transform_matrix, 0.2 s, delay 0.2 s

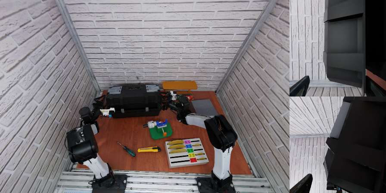R 489 9 212, 58 82 -1, -2 0 -100, 88. L 452 387 214, 93 -37 -1, -2 0 -100, 88. Camera -91 82 894, 65 3 -76, 3 -100 -2
right matrix: 0.816 -0.019 0.577 0.489 -0.577 -0.001 0.817 0.009 -0.015 -1.000 -0.012 0.212; gripper: 0.088
left matrix: -0.366 -0.015 0.931 0.452 -0.931 -0.002 -0.366 0.387 0.008 -1.000 -0.013 0.214; gripper: 0.088

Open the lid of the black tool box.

right matrix: 0.817 -0.022 0.577 0.489 -0.577 -0.004 0.817 0.009 -0.016 -1.000 -0.016 0.208
left matrix: -0.363 -0.024 0.931 0.451 -0.931 -0.010 -0.364 0.387 0.018 -1.000 -0.019 0.212
